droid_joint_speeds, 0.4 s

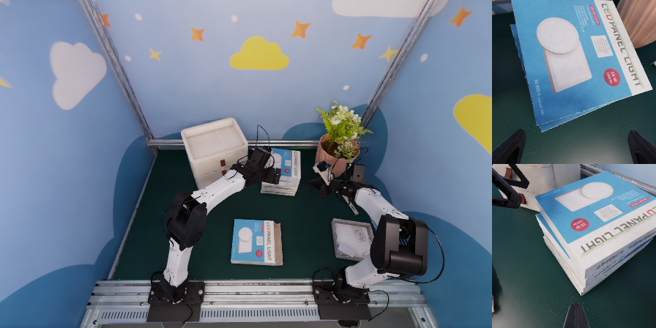R joints -9 90 59 -20 -49 -40, 390 -239 169, 54 68 -51, 77 -64 -4, 0. L joints -39 116 99 -26 1 -20, 432 -56 184, 56 -48 -68, -44 -86 25, 93. Camera -127 59 897, 65 -1 -76, 0 -100 1

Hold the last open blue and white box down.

[0.09, -0.30, -0.22, -0.20, 0.24, 0.28, 1.00, -0.03, -0.27, -0.46, 0.11, 0.03, 0.00, 0.00]
